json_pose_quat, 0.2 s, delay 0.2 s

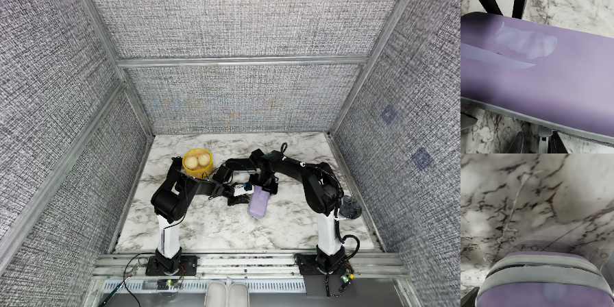R 318 -83 28, -7 10 -99, -30 -95 -8, 92. L 280 -10 17, -6 -78 -62, -100 6 2, 22. Camera -144 50 885, 64 2 -77, 0 -100 -2
{"right": {"position": [0.318, -0.083, 0.028], "rotation": [0.046, -0.987, 0.149, 0.041], "gripper": 0.092}, "left": {"position": [0.280, -0.010, 0.017], "rotation": [0.323, 0.621, -0.651, 0.293], "gripper": 0.022}}

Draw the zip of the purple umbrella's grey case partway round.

{"right": {"position": [0.336, -0.103, 0.053], "rotation": [0.005, -0.989, 0.149, 0.004]}, "left": {"position": [0.278, -0.007, 0.025], "rotation": [0.334, 0.611, -0.652, 0.299]}}
